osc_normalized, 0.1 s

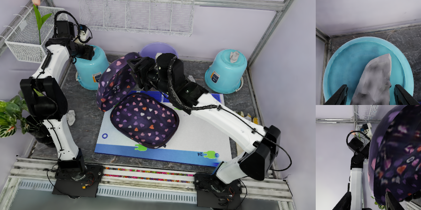R 296 81 386, 57 80 -19, -11 -15 -98, 47. L 539 365 213, 68 -2 -73, -12 -99 -9, 62. Camera -154 -32 865, 53 2 -85, 7 -100 2

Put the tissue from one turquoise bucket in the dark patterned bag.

[-0.003, -0.050, -0.025, -0.030, -0.001, -0.001, -0.39, -0.001, 0.001, -0.008, 0.007, 0.004, -0.003, -0.18]
